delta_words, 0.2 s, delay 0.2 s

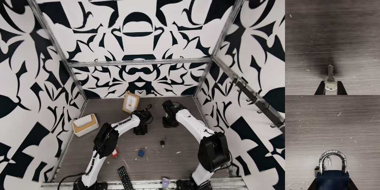R 174 741 409, 0 98 19, 100 -1 1, 37. L -27 853 398, 2 100 1, 100 -2 0, 18. Camera 877, -1 72 70, 100 2 0

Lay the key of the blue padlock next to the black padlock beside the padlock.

R away 1 tipaway 0 close 37 L left 5 down 6 near 4 tipnear 1 tipleft 1 close 7
